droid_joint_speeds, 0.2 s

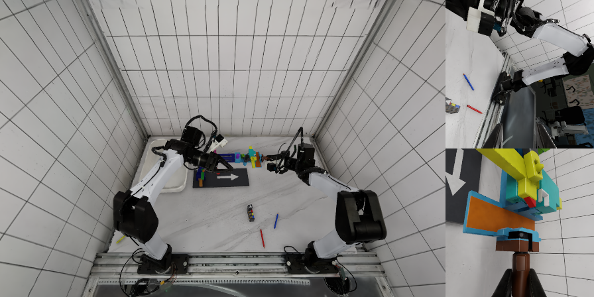R joints 3 92 54 6 -41 -86, 422 -171 182, 60 69 -41, 56 0 83, 14. L joints -19 95 89 -58 74 -2, 266 36 318, -24 -94 -25, -47 -11 88, 26. Camera -120 61 893, 65 0 -76, 0 -100 0

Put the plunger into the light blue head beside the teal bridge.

[0.01, 0.01, -0.42, 0.97, 0.02, 0.02, 1.00, 0.00, 0.00, 0.00, 0.00, 0.00, 0.00, 0.72]
